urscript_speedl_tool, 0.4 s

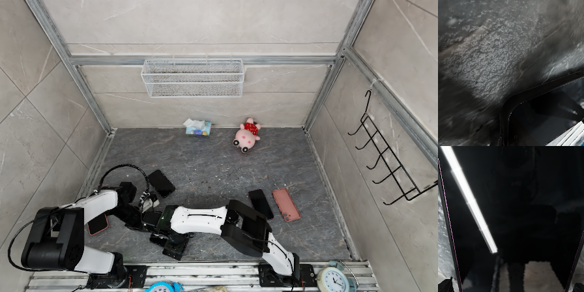R -142 867 226, 2 100 -1, 32 0 95, 84. L -272 866 276, 51 84 -19, 80 -54 -26, 12. Camera 888, 0 77 64, 100 0 0

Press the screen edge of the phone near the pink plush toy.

speedl(in_tool([0.001, -0.001, -0.003, 0.00, 0.00, 0.00]), a=5) # right
rq_move(17) # right
speedl(in_tool([0.000, 0.000, 0.000, 0.00, 0.00, 0.00]), a=5) # left
rq_move(223) # left
